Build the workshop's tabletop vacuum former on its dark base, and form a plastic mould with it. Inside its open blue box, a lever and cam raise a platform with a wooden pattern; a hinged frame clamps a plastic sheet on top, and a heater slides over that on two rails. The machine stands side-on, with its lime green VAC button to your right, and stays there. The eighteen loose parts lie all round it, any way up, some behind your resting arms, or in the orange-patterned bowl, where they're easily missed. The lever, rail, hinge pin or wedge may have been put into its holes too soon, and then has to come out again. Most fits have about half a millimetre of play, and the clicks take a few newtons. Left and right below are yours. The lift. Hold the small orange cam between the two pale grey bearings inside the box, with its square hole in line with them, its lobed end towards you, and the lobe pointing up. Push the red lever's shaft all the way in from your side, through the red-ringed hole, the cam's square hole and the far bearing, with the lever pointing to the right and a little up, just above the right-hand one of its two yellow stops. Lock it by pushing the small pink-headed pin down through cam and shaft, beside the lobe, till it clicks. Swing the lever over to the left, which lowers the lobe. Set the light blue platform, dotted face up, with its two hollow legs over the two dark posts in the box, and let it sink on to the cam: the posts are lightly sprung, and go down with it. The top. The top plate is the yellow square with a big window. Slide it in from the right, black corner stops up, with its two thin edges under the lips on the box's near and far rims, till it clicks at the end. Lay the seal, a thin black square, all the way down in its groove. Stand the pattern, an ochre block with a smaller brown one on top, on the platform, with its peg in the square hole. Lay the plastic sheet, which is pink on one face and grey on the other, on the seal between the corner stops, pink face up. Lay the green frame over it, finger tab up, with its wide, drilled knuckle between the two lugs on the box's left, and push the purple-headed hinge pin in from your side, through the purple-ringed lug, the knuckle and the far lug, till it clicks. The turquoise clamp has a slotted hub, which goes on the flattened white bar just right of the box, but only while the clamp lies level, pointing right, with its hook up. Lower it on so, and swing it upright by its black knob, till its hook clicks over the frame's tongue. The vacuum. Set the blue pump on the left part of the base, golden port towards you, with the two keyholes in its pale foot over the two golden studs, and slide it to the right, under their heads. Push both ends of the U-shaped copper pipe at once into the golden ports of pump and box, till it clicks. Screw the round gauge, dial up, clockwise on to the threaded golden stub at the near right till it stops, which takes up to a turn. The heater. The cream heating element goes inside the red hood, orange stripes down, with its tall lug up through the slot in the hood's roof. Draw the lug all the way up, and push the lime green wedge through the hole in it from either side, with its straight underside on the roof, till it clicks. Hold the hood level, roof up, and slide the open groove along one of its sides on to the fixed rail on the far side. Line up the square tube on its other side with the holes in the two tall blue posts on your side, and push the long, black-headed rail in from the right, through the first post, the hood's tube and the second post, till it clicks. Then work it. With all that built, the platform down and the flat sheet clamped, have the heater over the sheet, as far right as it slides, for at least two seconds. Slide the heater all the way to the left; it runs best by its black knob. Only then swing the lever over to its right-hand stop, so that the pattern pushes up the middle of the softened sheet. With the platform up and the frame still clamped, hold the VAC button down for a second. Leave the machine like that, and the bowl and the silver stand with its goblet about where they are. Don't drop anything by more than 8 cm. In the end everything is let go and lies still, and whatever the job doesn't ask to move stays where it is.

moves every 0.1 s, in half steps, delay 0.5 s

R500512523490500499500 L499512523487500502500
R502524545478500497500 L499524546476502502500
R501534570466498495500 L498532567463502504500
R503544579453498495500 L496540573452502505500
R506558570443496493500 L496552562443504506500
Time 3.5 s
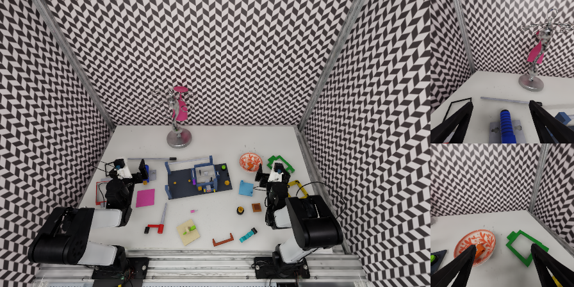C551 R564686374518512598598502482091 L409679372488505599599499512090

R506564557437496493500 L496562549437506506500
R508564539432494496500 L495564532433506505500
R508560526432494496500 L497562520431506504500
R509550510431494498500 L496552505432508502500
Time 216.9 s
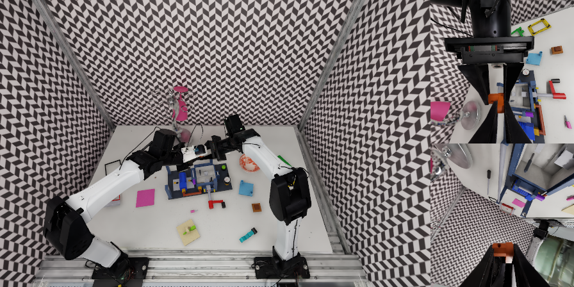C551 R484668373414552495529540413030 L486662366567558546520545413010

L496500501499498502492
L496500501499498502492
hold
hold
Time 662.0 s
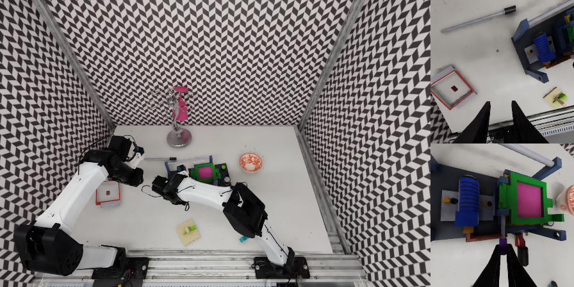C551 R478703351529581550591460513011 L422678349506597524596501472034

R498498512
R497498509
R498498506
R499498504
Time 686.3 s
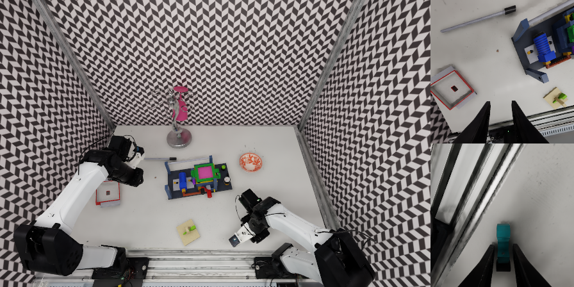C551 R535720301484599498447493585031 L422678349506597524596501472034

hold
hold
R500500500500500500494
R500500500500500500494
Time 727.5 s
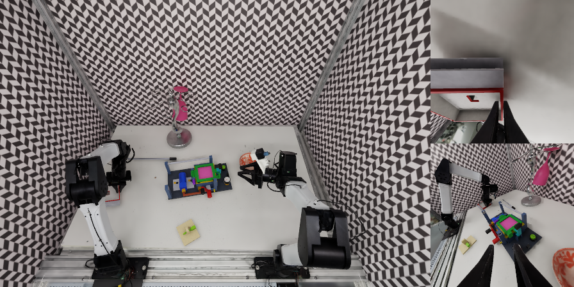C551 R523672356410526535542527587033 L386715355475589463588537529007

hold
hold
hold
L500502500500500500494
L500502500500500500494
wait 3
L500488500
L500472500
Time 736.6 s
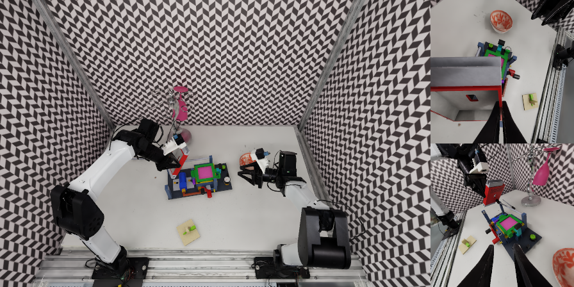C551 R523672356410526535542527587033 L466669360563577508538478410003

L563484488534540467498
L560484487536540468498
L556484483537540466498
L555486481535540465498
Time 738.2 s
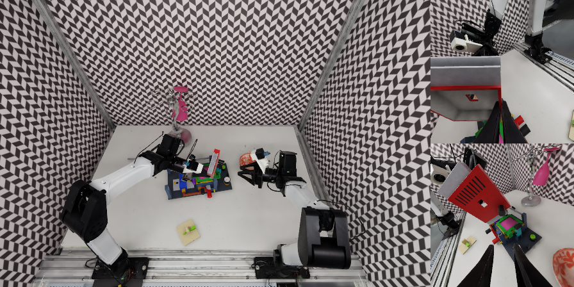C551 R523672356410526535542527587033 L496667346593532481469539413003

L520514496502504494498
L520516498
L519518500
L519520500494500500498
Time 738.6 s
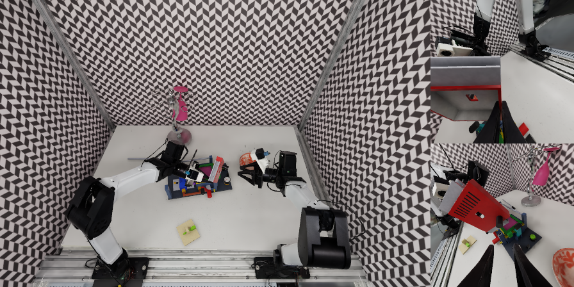C551 R523672356410526535542527587033 L499672343593527476466548419003

L516520503493500502498
L509518505493498502498
L506516506493498502498
L504514508495498502498
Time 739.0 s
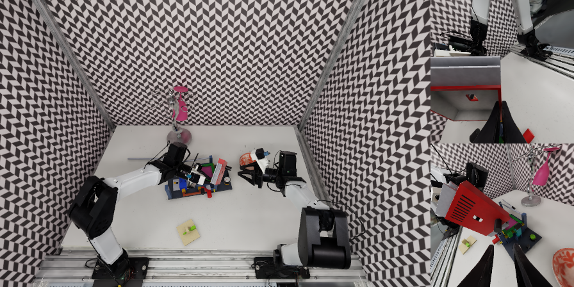C551 R523672356410526535542527587033 L501673342594525475465553422003

L504516508495498502498
L502516505495498502498
L502514505
L501508504
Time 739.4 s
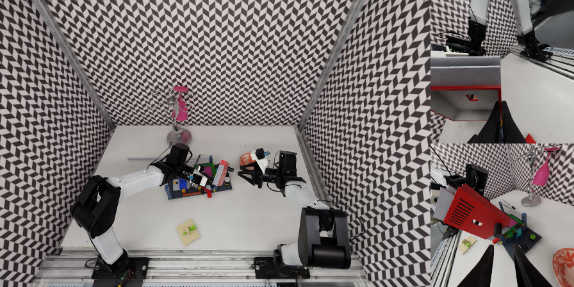C551 R523672356410526535542527587033 L503674341594524474465552422003

L501504503
hold
hold
hold
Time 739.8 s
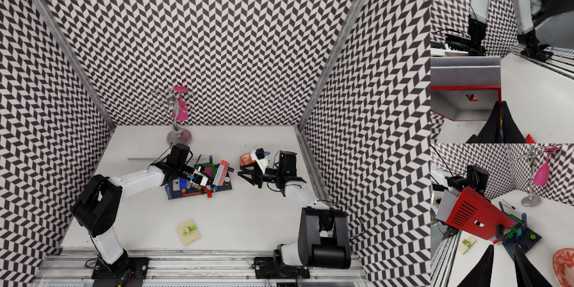C551 R523672356410526535542527587033 L503675341593524474465551421003

R489500501
R480502502
R475504504
R473508505
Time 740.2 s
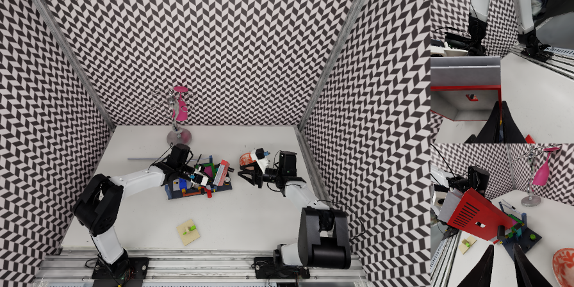C551 R523672356410526535542527587033 L503675342594524474465550421003

R475512506496502499500
R476516509
R480516508496504499500
R484514509
R487514508498506499500
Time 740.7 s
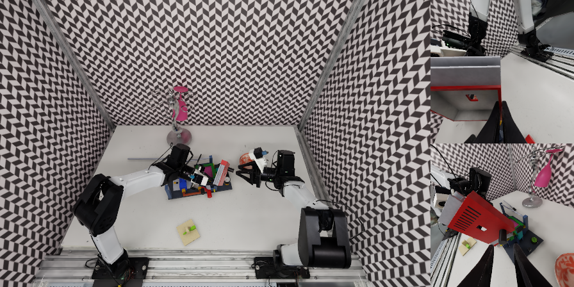C551 R521671356409525534540526588033 L503676342594524474465550421003

R487516506
R485516506
R487516506
R487514506
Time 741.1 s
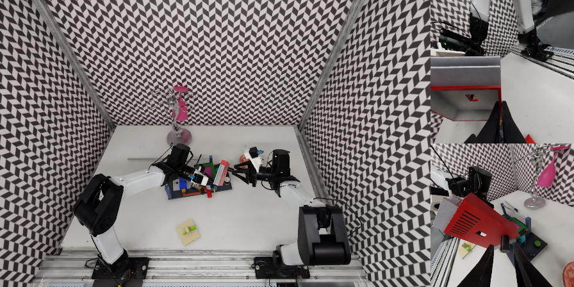C551 R517672357409525533539526588033 L503676342594524475465550421003

R487516506
R490514503
R495514502
R497514501
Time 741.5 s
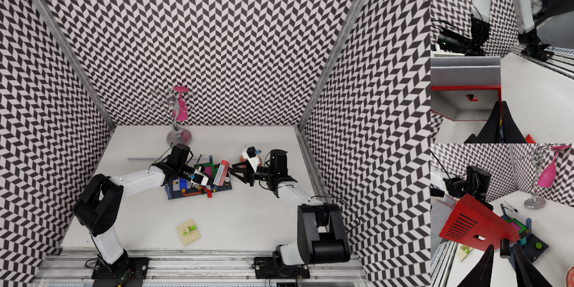C551 R515672358409525534540527588033 L503676342594524475465550421003

R498514499
R498514499
R498514499
R498512499
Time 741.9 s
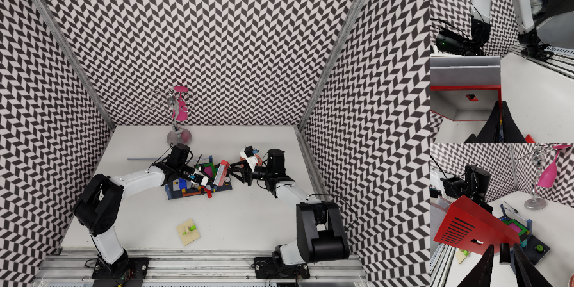C551 R513672359409525534540526588033 L503676342594524475465550421003

R499506502
hold
hold
hold
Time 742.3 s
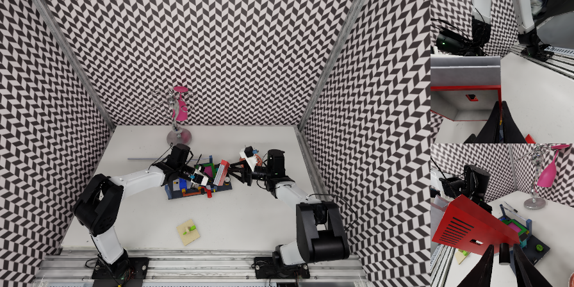C551 R513673359410525535541527587033 L503676342594524475465550421003

hold
R501500498500500500492
R501500498500500500492
hold
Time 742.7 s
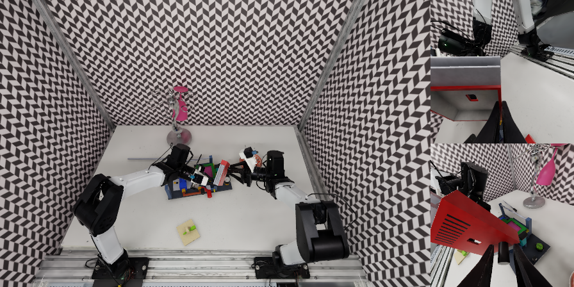C551 R513674359410526536542527587033 L503676342594524475465550421003

hold
hold
hold
R500498500500498500494
R500498500500498500494
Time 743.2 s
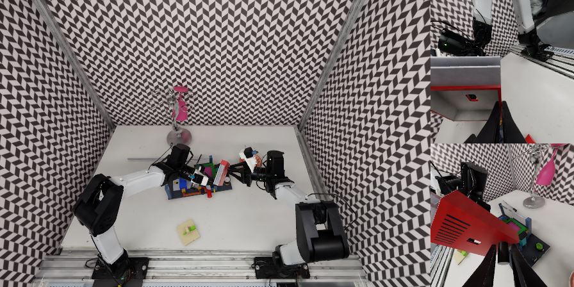C551 R513674359410526536542527587026 L503676342594524475465550421003

hold
hold
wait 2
R500498500500500500494
R499496502502500501494
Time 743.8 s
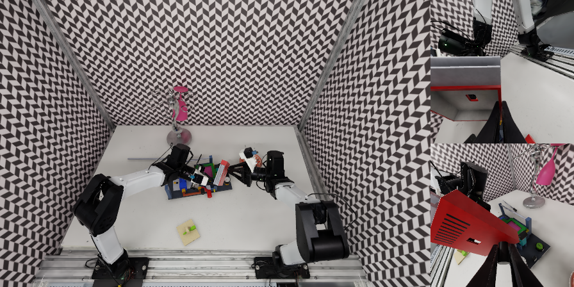C551 R513674359410526536542527587020 L503676342594524475465550421003

R499496502
R497494501
R497494501
R499496502
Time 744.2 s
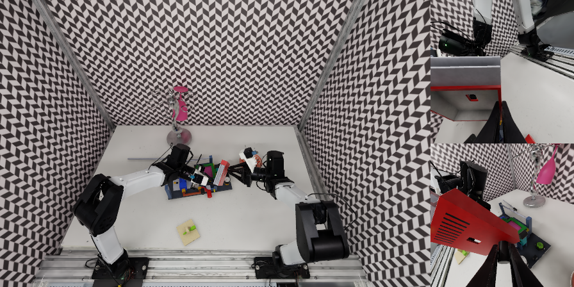C551 R513675359410526535542528586019 L503676342594524475465550421003

R499496502502498501492
R499496502502498501492
R498496499502498501492
R498496499
R500494500
R500494500
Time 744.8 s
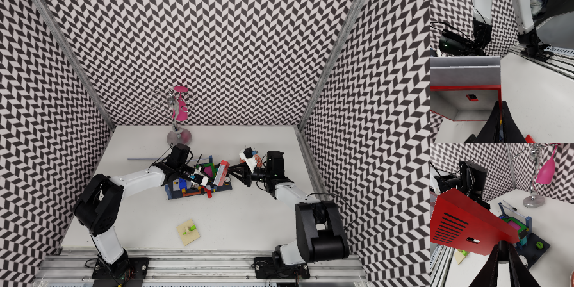C551 R513675359410526535542528586016 L503676342594524475465550421003

R500496500
R498496499
R498496499
R500496500
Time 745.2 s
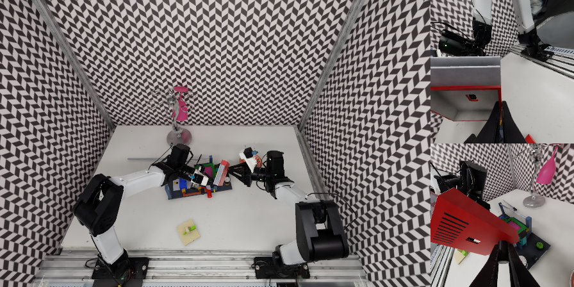C551 R513675359410526535542528586016 L503676342594524475465550421003

R500496500
R500496500
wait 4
L500500500499500502514
L498500499499500502513
L500500500497500501511
R502506501
R502510501499506497490
R504510501499506497490 L499496502
R504510501496506499490 L478492509
R503512499496504499490 L459486515
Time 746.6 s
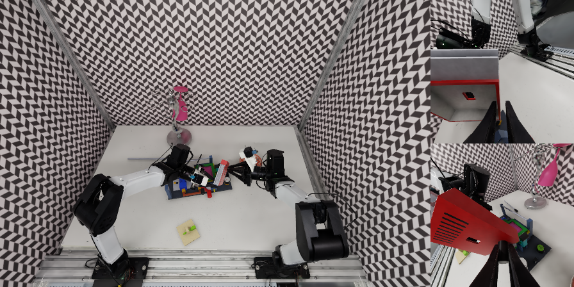C551 R513673359409525534540527588016 L503676342593525475465550421015

R503510499 L449482520
R502506501 L454480516
L461476508
L466474501504502495500
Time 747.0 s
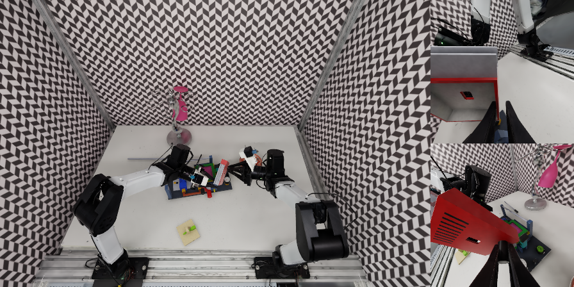C551 R513673359409524534540526588016 L503676341593525474465549421015

L467470504504502495500
L468468506504502493500
L471464505506502494500
L474466502506502494500
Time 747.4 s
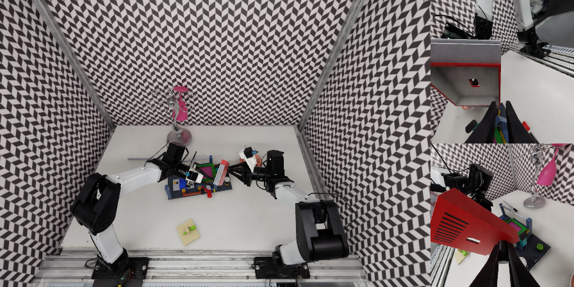C551 R513674359410525535541527587016 L498677344593526475465548419015

L474468502504502493500
L474466502504502493500
L478466501504502493500
L485468499504502493500
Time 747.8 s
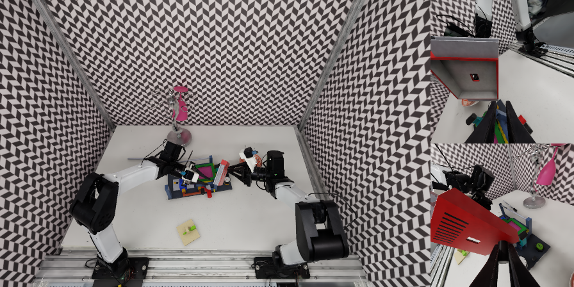C551 R513674359410525535542527587016 L494677345593527475464547419015

L490472499504500495500
L492472499504500495500
L492472499504500493500
L492472499504500493500
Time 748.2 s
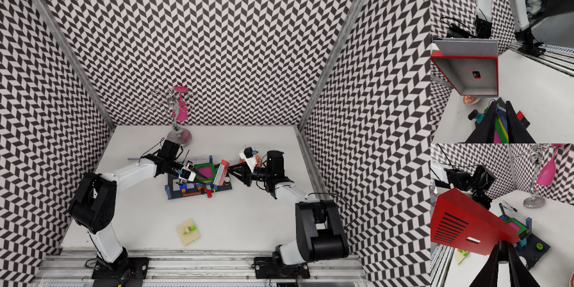C551 R513674359410525535542527587016 L491676346593527474464548420015

L493474502504500495500
L496484501
L500494500
hold
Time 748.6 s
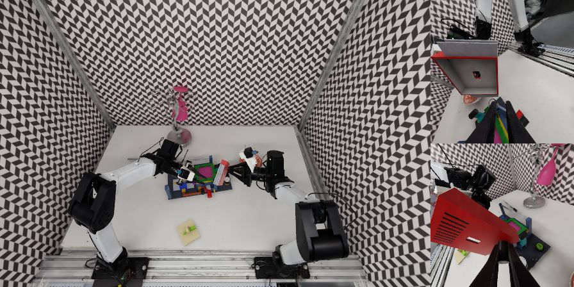C551 R513674359410525535542527587016 L490675346593527474464548420015

hold
hold
R508510513484504499490 L508508477490496511511
R516520527470508496490 L515514456481494523511
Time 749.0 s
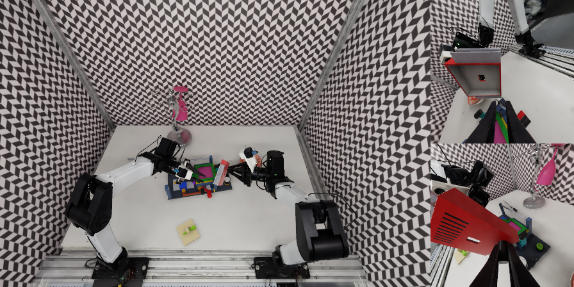C551 R513674359410525535542527587016 L490672346593525475465550421015

R520528534455512495490 L514524439475488536516
R524534542447514495490 L515536431469484547511
R525542532441514493490 L506552432467478552506
R525546525439514492490 L499560441467472554500
R517544512437514491490 L492564442466468556500
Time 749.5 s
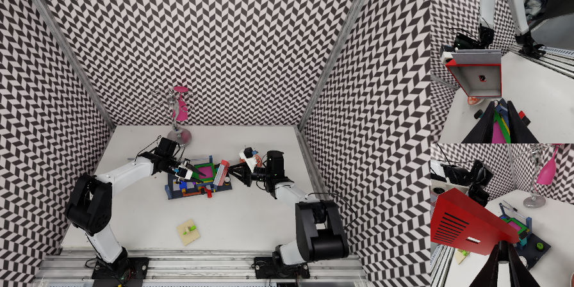C551 R513675359410526535542529586016 L490671345593525475465549420023

R508542501437514491490 L487562445469464555500
R502538488436516489490 L480560449473462554500
R500534483437518487490 L474562451475460555500
R494530475438518485490 L469562455477456554500
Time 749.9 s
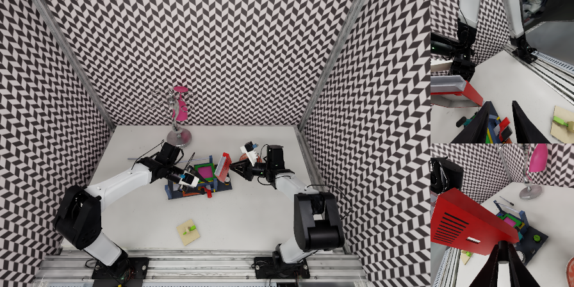C551 R516678365412535533546545576016 L493671334589537474461534414036

R491528470440518484490 L464564456478454552500
R491526465441518480490 L457564460481450550500
R494520462442520478490 L453562465486448548500
R497514459445520477490 L446560471489444545500
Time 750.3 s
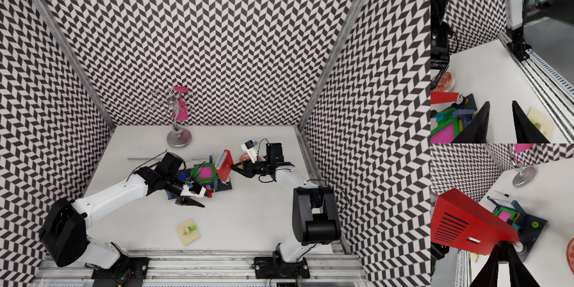C551 R518682367416546528553561559016 L492675323582553478466514407036

R500510456447522476490 L443560474491442544500
R504504451450522474490 L438558483495440540500
R507500449452522473490 L437556487498438537500
R510496446453522471490 L432554496501436534500
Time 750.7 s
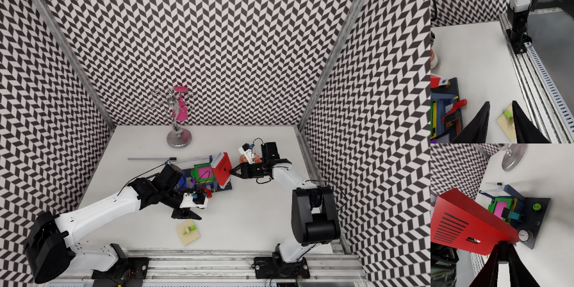C551 R516687363422559520562570537016 L488680313573567485481499402036

R513496443453524471490 L429552499504434531500
R517496438453524469490 L428548507508432526500
R520494435454524467490 L427548511509432522500
R521492431455522464490 L450556523511444518500
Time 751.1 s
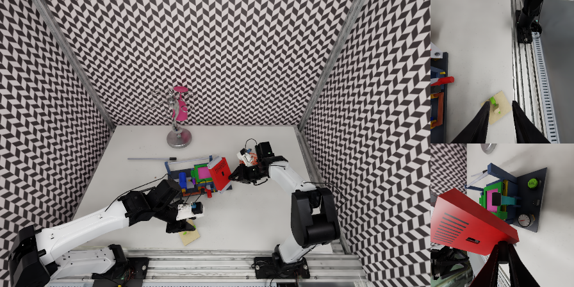C551 R515691357430571510572569513016 L481685306563578496503493400036

R525490428456522462490 L474564533510456514500
R525494422457522460490 L488552534509468511500
R525498415457522458490 L499530529511480506500
R518512409460522457490 L504510525513486500500
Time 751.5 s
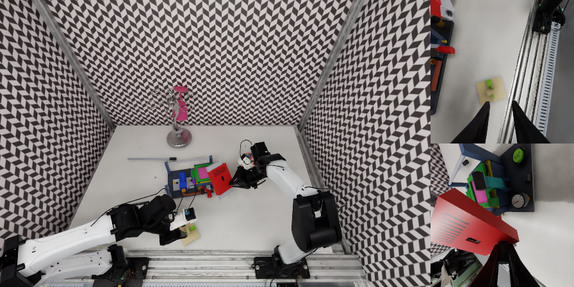C551 R516692350440580501580559492016 L472690302553584510528495404036

R512522405464522456490 L506506521511490499500
R512520422472518463490 L502508518510492501500
R515532420475518462490 L502510518510492501500
R516540421478520461490 L499510515508494503500
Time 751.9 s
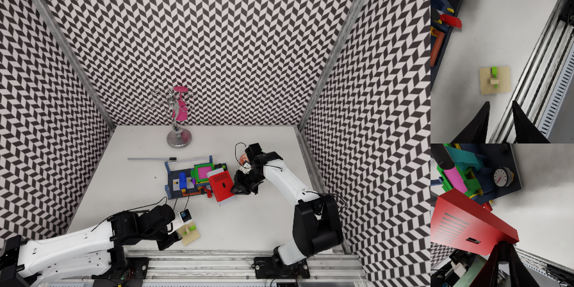C551 R518693340453588490586543474016 L467697302544588518544497410036

R515542420479518461490 L499510510506496502500
R518542430485518463490 L499504508
R521536446493518466490
R522534455496516469490
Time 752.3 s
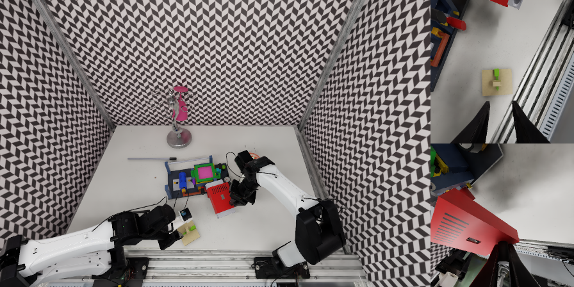C551 R517696329467592480590524463016 L468697304544587521546498411036

R521526463496514473490
R520520473497510478490
R520518484498508482490
R519518488499504485490
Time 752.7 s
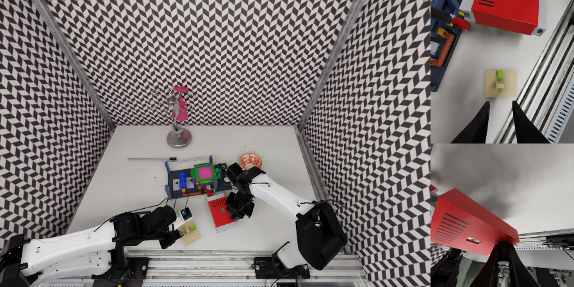C551 R517703317480594473590507456016 L468698305543587525548501413036

R520520490498502487490
R518522489498500487490
R518522491498500489490
R518522491498498489490
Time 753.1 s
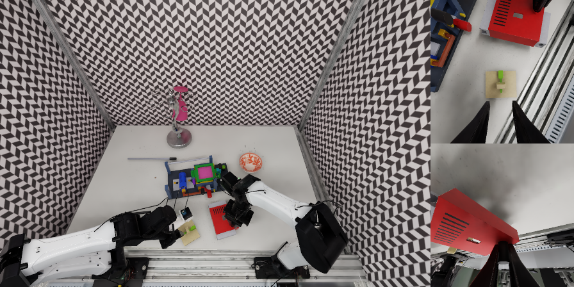C551 R518707312486595472587499451016 L468698305543587525549501413036

R518520491498498489490
R518516489496498488490
R518512489496498486490
R520510490494498485490
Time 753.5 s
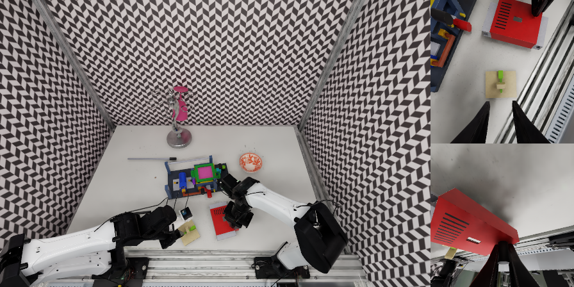C551 R518710312486595473586498450016 L468698305543587525549501413036

R521510488494498485490
R521510488494498485490
R519506488494498487490
R517504489494500492490
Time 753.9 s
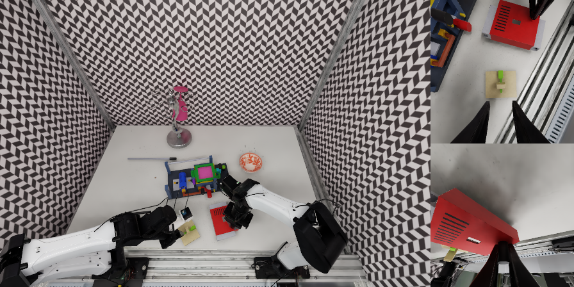C551 R518711312486596475586500450016 L468698305543587525549501413036

R511502491496500494490
R506500496
R503500497
hold
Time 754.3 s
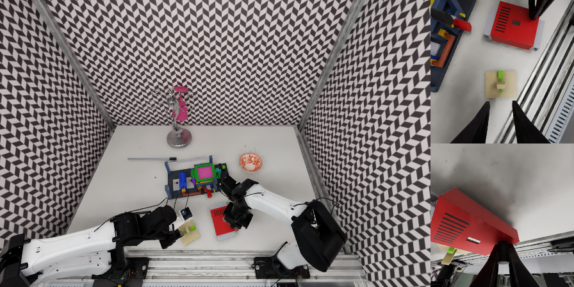C551 R519712312488596474586497450016 L468698305543587525548502413036

hold
hold
hold
R499502502 L501504503
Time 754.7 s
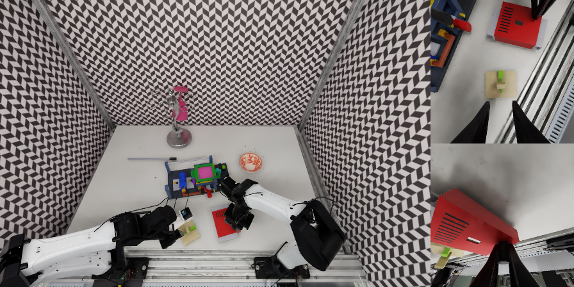C551 R521713310491596472586493450016 L468698305543587525548502412036

R499506502 L504510508500498500500
R499508502 L509518510
R499512502 L517522512
R497512503 L523522514502498494500
R496512505 L528520518503498492500
R496508507 L530518519503498491500
R496508505 L533516520503498491500
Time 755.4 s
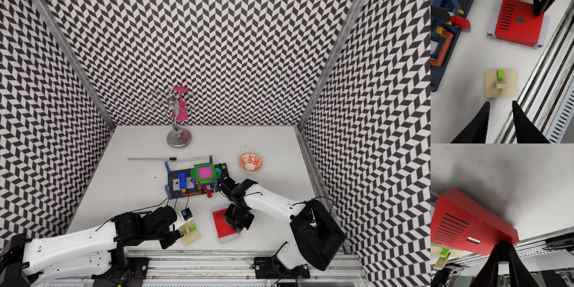C551 R521713310492595471586492450016 L468700305541588525548502412036

R497506503504500501514 L530510517504500489500
R499506502502500501513 L526504515504500489500
R499506502502500501510 L525502515504500489500
R497504503 L523502512503500491500
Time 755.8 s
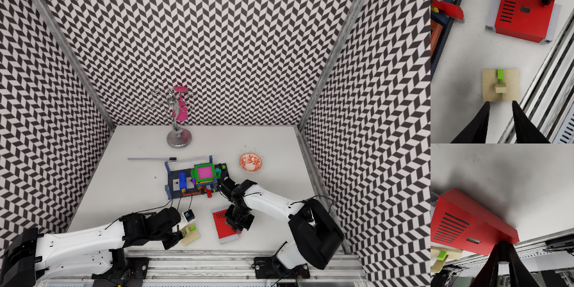C551 R521714310492595471586492450016 L469705306539589524548502412036

R500488506 L520500509503500492500
R503472510 L516496508503500492500
R504472508 L513492506503500492500
R503464510 L511492506502500494500
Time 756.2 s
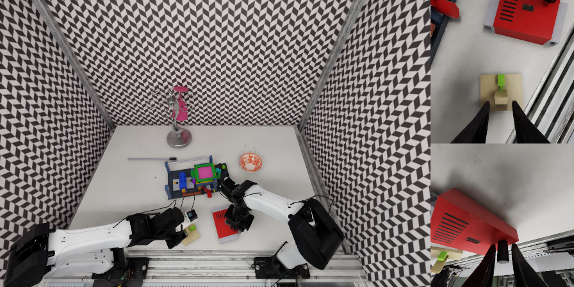C551 R521715310492595471586493450027 L471709307540589524549502413036

R505462510 L509494505
R507458511 L509494505
R505464510 L509494505
R506466508 L508494503
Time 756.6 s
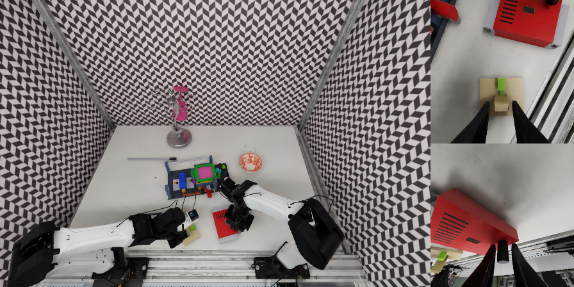C551 R521714310492595471586492450027 L472710308540588525548502413036

R506468506 L506496502
R506464508 L504498501
R505464510
R505462510
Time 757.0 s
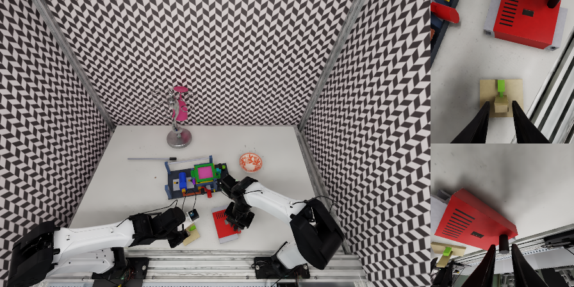C551 R521711311492595471586492450027 L473710308541588525548502413036

R504470508
R504476506
R504480506
R504480506
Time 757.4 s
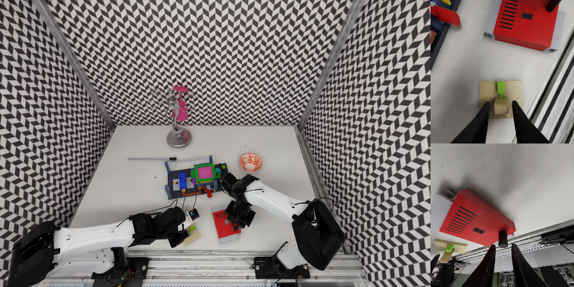C551 R522708311492595470586492450027 L473709309542587525548502413036

R502480507
R502480507505498504500
R502484507
R501492503
